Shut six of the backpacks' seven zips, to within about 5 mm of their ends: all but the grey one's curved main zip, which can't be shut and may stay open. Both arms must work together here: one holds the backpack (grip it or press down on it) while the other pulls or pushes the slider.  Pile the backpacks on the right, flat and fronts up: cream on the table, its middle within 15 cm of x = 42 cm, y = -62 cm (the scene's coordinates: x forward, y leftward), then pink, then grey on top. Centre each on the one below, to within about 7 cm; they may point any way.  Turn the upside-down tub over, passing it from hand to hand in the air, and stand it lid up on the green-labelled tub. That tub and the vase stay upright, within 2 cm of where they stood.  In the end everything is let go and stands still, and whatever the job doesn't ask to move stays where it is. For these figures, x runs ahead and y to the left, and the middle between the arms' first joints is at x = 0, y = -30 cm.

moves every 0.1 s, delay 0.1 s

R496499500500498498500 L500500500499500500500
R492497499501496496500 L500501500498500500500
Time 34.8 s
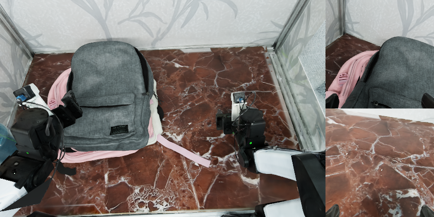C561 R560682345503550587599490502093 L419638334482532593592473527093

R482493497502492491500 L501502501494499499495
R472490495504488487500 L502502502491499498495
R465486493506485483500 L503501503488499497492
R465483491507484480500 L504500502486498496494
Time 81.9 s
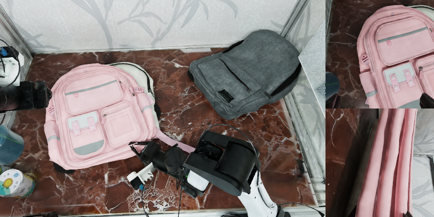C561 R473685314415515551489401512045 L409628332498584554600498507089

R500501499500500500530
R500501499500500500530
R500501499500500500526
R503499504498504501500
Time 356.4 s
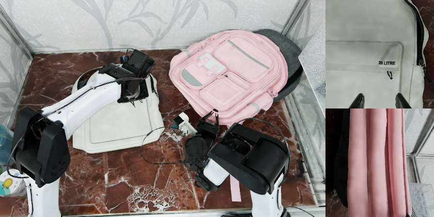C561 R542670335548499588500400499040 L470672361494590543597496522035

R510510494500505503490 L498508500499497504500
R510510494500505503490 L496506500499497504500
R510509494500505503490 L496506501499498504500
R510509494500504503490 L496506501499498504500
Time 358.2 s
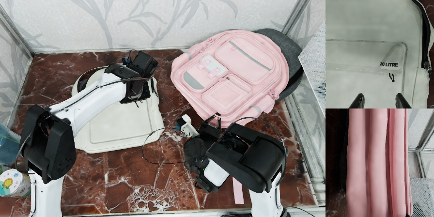C561 R545674333552501586503400500040 L470674362489590542597500524035

R500498501
R499498501
R499498501
R499498501
R499498500
R498498500 L502507503502497500500
R498498500 L504513506503494500500
R498498500 L507525512506488502500
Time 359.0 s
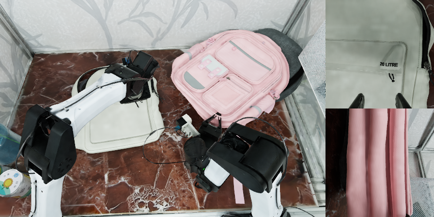C561 R545674333552501585503400500041 L470675362488590542597500526035

R498498500 L508530515508484502500
R498498500 L506526515508484502500
R498498500 L503520513508486501500
R498498501 L500512514508487501500
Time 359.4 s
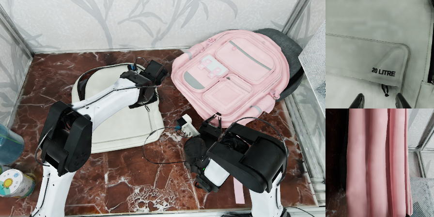C561 R545674333552501585502400500041 L473686364480588543593503537035

R498498501 L500509513508489501500
R498498501 L500509510507491501500
R499498501 L499507506505493501500
R499499501 L498506504504495501500
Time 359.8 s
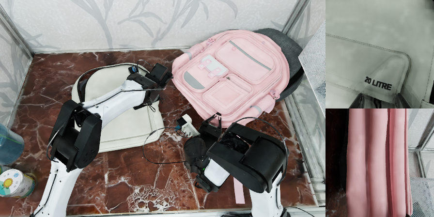C561 R545673333552501585502400500041 L474690367476586546589501545035

R499499501 L498505504503497501500
R499499501 L497507503503498501500
R499499500 L497508502
R499499500 L497509501
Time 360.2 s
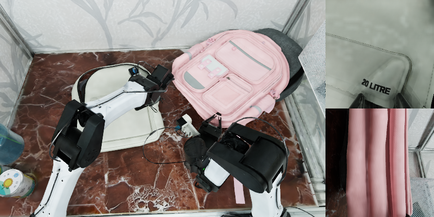C561 R545673333552501585502400500041 L474691368476584548588499547035

R499499501 L495512499
L494512497
L494512496
L495512495498499502500
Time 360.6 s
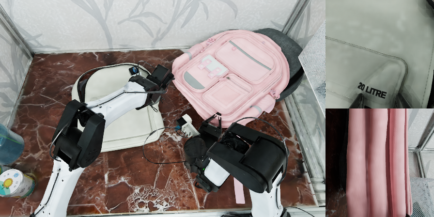C561 R545673333552501585502400500041 L475691369476583550588498547035

L495512495498499502500
L495512495497499502495
L495511495497499502495
L495511494497500502492
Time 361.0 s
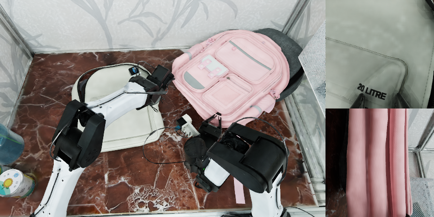C561 R545673333552501585502400500041 L475691369475583550588497548031

L495510494497500502492
L496510494496501502492
L498509493495501501492
L499509493495501500492
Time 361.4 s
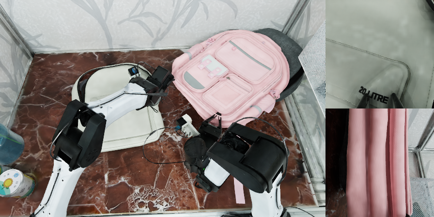C561 R545673333552501585502400500041 L474691370473582551587498549020

L500508494495501500492
L500507495496501500493
L500506495496501500494
L501506496497501499495
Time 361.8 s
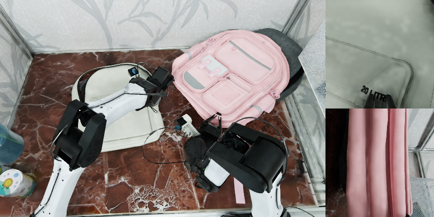C561 R545673333552501585502400500041 L473692369473582551587499549010

L501505496497501499495
L501505496497501499495
L501505496497500499495
L501505496497500499506
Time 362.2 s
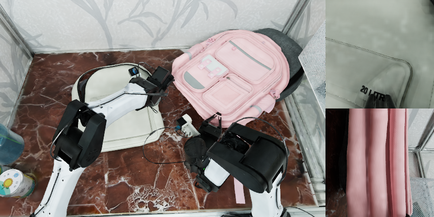C561 R545673333552501585502400500041 L474692369473582550588500547009

L500505496
L500505496
L500506495
L500505495
L500505496
L500505496
L500505496
L500506495
L500506496
L500505496
L500506496
L500505496
R500500500500500500506 L500505493
L501505490498500499500
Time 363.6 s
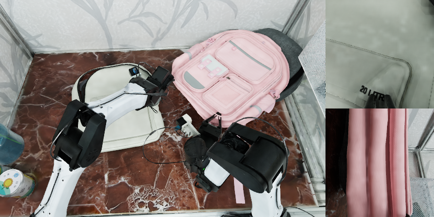C561 R545673333552501585502400500041 L474692369474582550588500547009

L501505481498502499500
L500504473498503499500
R500500500500500500540 L501504462497505500500
R500500499500500500540 L503503455496507501500
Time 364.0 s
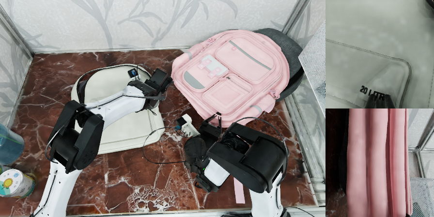C561 R545673333552501586502400500057 L473691366476581553589497545009

R500500499500500500526 L505502452495508501500
L507501452495509501500
L507501453496509501500
L507500453496509501500
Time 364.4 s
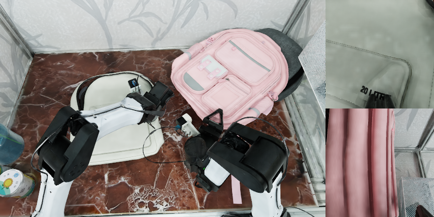C561 R545673333552501586503400499083 L474691354478581554592498540009

R498500496 L506499456496509500500
R496501494498499500500 L506498460496509500500
R495501490496499501500 L505498468497507500500
R493502486495499501500 L505498475497506500500
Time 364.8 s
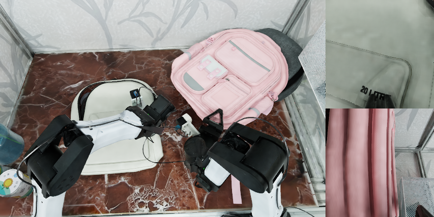C561 R545673333551502586505400500083 L476691344481582555594499534009

R492504482494499501500 L504497483490504497500
R494509481493499499500 L503497486484503495500
R497510481492500498500 L503496487477503493500
R497509482492500498500 L504496488475503492500
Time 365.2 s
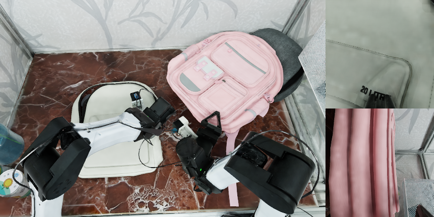C561 R541672329548508587509400504083 L476691342484587547594499533009

R496506482493500498500 L504496490474503492500
R496505481493499498500 L504495490474504492500
R496503478492498498500 L504495490475504492500
R496500476491497498500 L503495490475503492500
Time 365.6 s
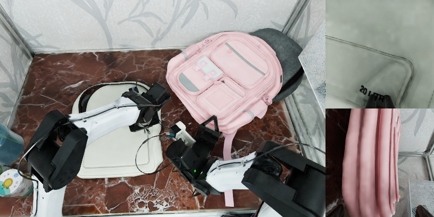C561 R538673325545514588512401510083 L476692342492597525594499533009

R492495472489493499500 L503495490482503494500
R490493468487490499500 L503496490489503496500
R485495467484487502500 L502496491495503498500
R480496468483487505500 L502496492497503499500
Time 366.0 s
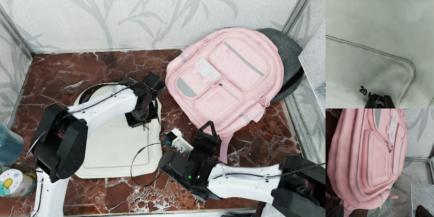C561 R533668317535523591517403518083 L476692342497599513594499534009

R476502476484489510500 L502496492497503499500
R474506482486492513500 L502496492497503499500
R472510487487494516500 L502496492497503499500
R468509489488495518500 L502496492497503499500
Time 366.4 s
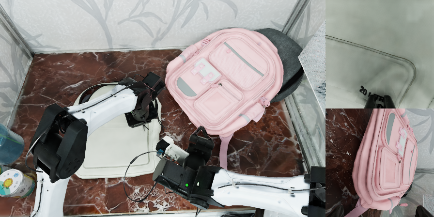C561 R524667312521538590530410532083 L476692342497599512594499533009

R463507490489496520495 L502496492497503499500
R460506490489496521495 L502496492497503499500
R459507488488496520495 L502496492497503499500
R459508486487495520500 L502496492497503499500
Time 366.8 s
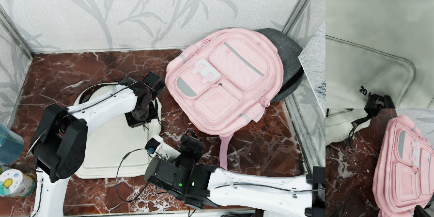C561 R512667310507550586549423541078 L476692342497599512594498533009

R457509485487495521500 L502496492498503499500
R455511484487495521500 L502496492498503500500
R453514483486495522500 L502496492498503500500
R452515483486495522500 L502496492498502499500
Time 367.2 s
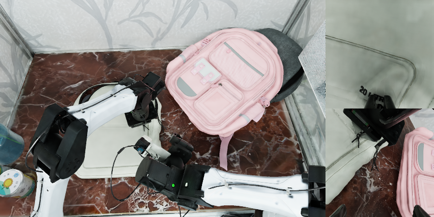C561 R500668307491559580563441551077 L476692342497599512594498533009

R452517483486495522495 L502496492498502499500
R450519483487495523495 L502496492498503500500
R462515486490496517500 L502496492498503499500
R462515484490496517500 L502496493498502499500
